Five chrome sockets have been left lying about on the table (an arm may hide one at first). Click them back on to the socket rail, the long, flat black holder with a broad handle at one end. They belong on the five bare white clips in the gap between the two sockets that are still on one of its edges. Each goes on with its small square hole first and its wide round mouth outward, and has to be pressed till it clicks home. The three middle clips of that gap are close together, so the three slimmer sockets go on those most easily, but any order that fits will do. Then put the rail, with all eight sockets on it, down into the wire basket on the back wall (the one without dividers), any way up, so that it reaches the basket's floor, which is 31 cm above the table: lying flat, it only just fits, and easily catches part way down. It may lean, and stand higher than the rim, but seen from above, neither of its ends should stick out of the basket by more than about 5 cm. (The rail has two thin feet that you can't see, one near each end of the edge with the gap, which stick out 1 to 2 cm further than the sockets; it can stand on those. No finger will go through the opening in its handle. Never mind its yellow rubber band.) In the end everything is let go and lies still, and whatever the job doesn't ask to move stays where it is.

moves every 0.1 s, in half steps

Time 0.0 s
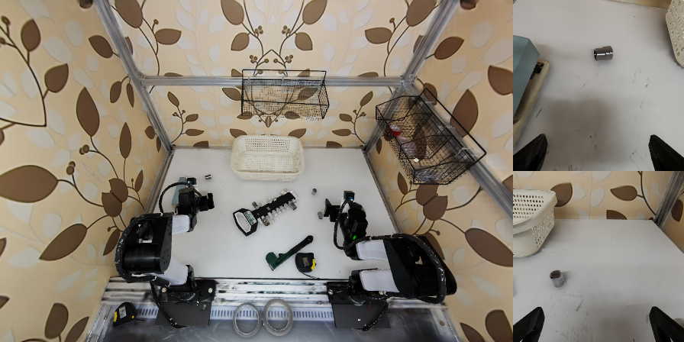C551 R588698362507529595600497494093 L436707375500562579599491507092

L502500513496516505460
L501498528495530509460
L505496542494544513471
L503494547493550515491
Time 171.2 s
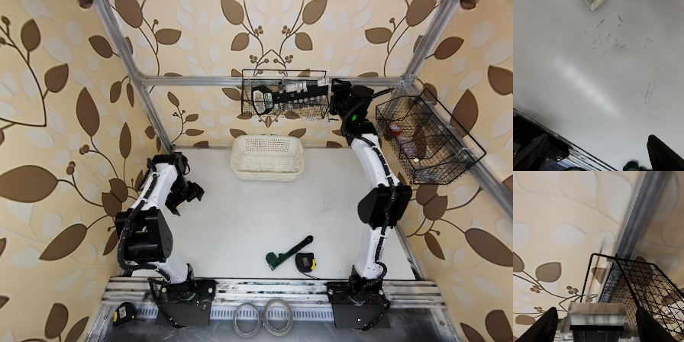C551 R575610437491499600520598503069 L432685349501600494571504571089

R501520504493500496490
R501520504493500496490
R500506500497500497525
R501492498498500499525
R501492498497500501522
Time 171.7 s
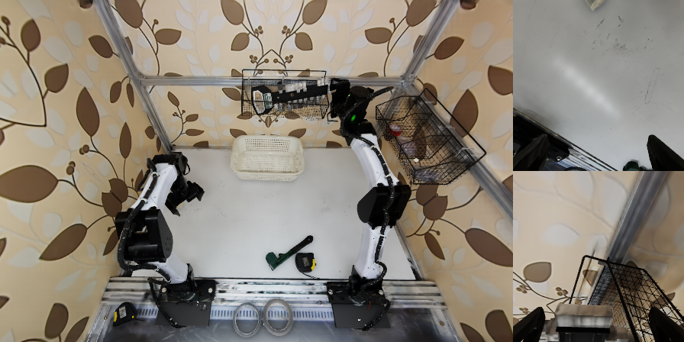C551 R576613438494502600530595500092 L432685349501600494571504571089

R492474493503494516500
R492474478502494524500
R494476466503492528500
R498476451503492528500
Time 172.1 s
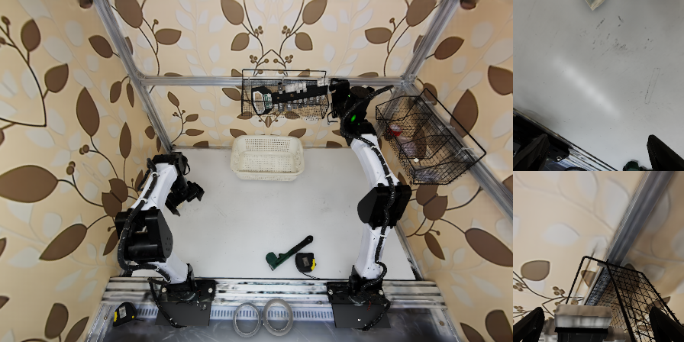C551 R576613437495501600534594501093 L432685349501600494571504571089

R500474439501492530500
R502468425501492530500
R503464421500492532500
R503462423502494532500
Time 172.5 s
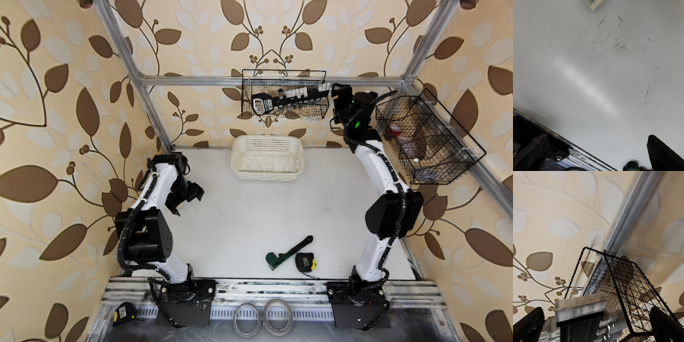C551 R576613429494503600535594500093 L432685349501600494571504571089

R503456442504494533500
R505450447507496534500
R505442449509496535500
R506438445511496535500
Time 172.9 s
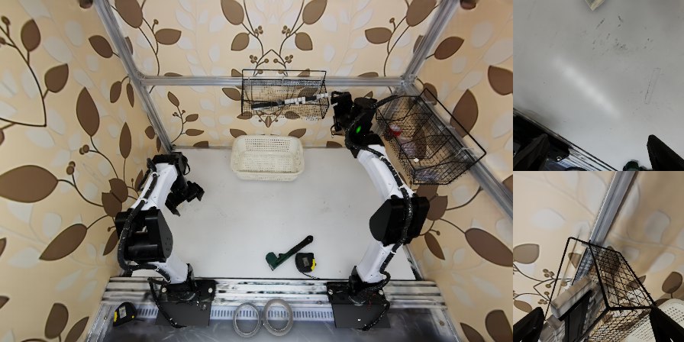C551 R577622424493514599537592490093 L432685349501600494571504571089

R506410445520498536500
R503364446534498537500
R494320447549496537500
R491304451554496539500
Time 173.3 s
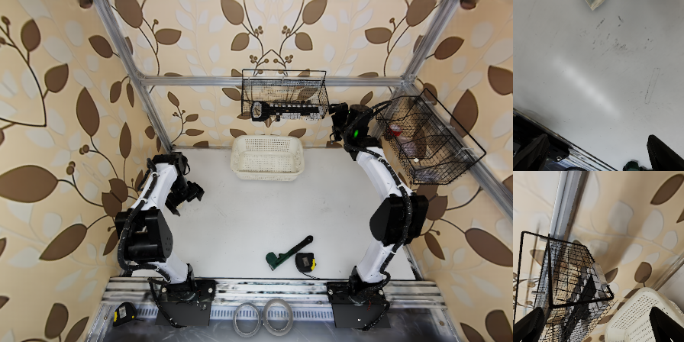C551 R579633423496526596538590477093 L432685349501600494571504571089

R489302450554494539500
R489302450554494539500
R489300452554494539500
R488306454554494539500
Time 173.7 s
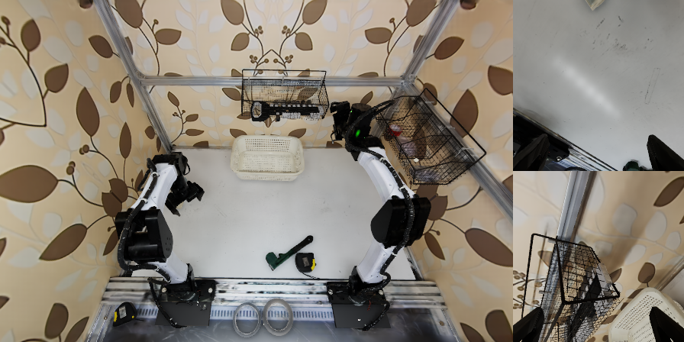C551 R579630422496524597536591479093 L432685349501600494571504571089

R490326461551494536500
R494358466542496531500
R496402473531498527500
R499444483520500522500
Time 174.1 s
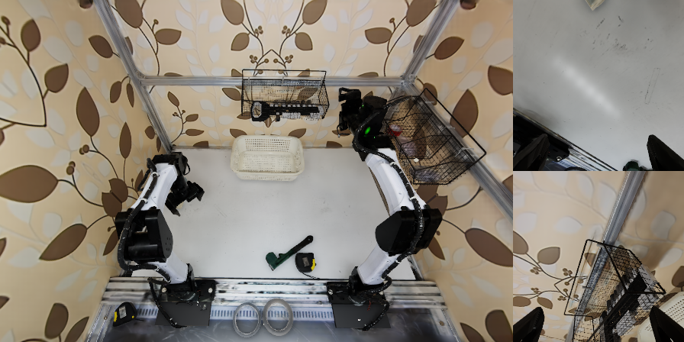C551 R578611416492507599529596496093 L432685349501600494571504571089

R500472487511500518500
R501486492507500517500
R501494496508500515500
R502498501506500515500
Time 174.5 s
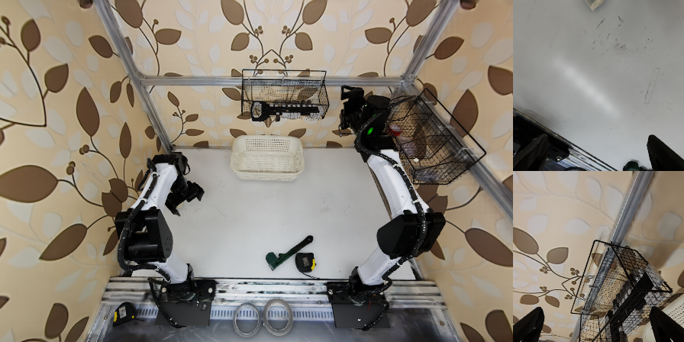C551 R578608414492504600528596499093 L432685349501600494571504571089

R501500504506500515500
R500498506506500515500
R500498506506502515500
R501498504504502514500
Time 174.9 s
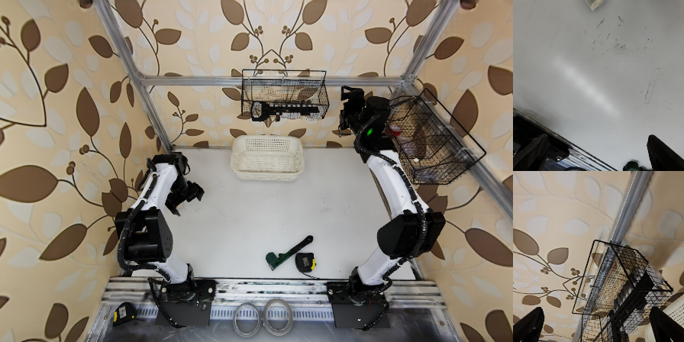C551 R578608414491503600525597499093 L432685349501600494571504571089

R501496504503502509500
R501496503502500507500
hold
hold
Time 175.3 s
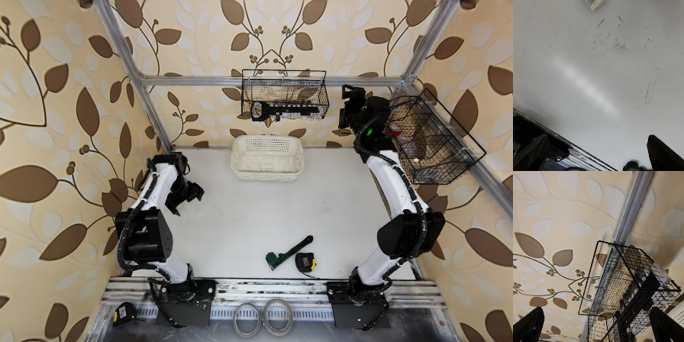C551 R578607414491501600521598501093 L432685349501600494571504571089

R499504502
R499506502
R501506503
R499506502
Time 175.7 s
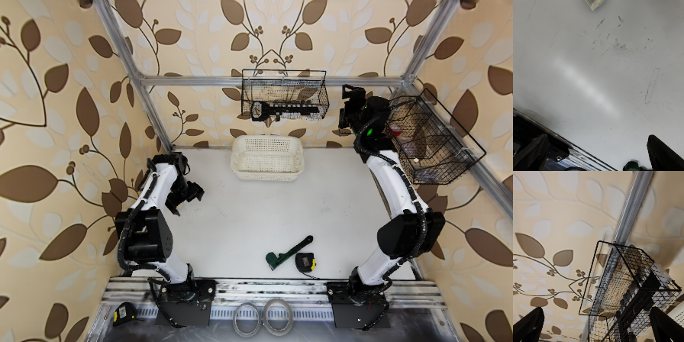C551 R578607414491501600521598501093 L432685349501600494571504571089

R499504502
R501506503
R499506502
R499506502
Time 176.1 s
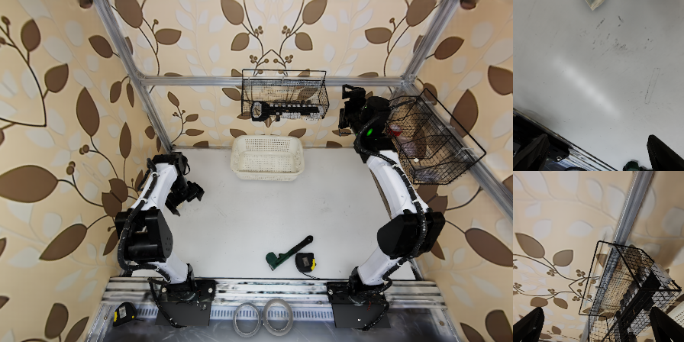C551 R578607414491501600521598501093 L432685349501600494571504571089

R499504502
R499504502
R499504502
R499504502
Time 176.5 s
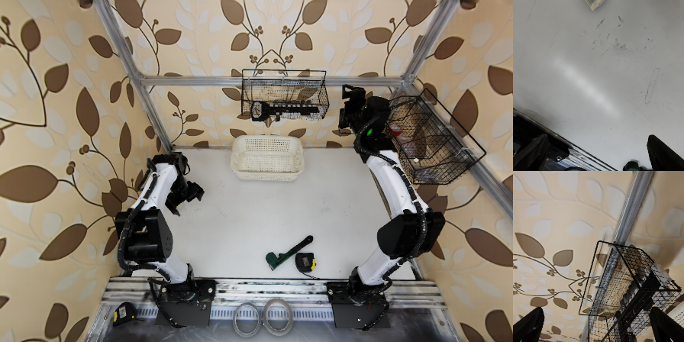C551 R578607414491501600521598501093 L432685349501600494571504571089

R499504502
done
